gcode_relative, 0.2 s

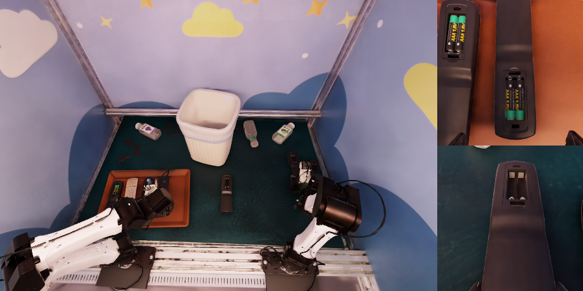R 359 -407 27, 84 -3 -54, -3 -100 2, 48. L 184 218 93, 55 9 -83, 14 -99 -1, 70. Camera -123 -55 895, 61 3 -79, 4 -100 -1

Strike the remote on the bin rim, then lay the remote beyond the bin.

T1 G91 G1 X-0.2 Y0.2 Z-6.3 A-0.1 B0.1 C-0.2 S43.9
T2 G91 G1 X0.0 Y0.0 Z0.0 A0.0 B0.0 C0.0 S69.5
